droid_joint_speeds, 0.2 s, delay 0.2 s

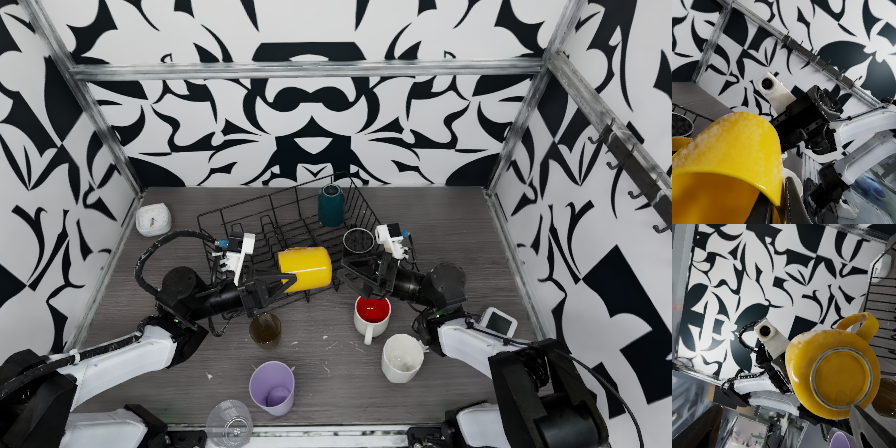R joints 16 78 26 68 -60 86, 261 -81 278, 23 96 14, 33 6 -94, 95. L joints -30 75 28 56 46 -40, 247 26 271, 25 -96 9, -82 -16 56, 7. Camera -121 -56 889, 63 -1 -78, -1 -100 0

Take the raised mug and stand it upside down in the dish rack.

[0.00, 0.00, 0.00, 0.03, 0.02, 0.00, 0.00, 0.00, 0.02, 0.00, 0.05, 0.00, -0.01, 1.00]
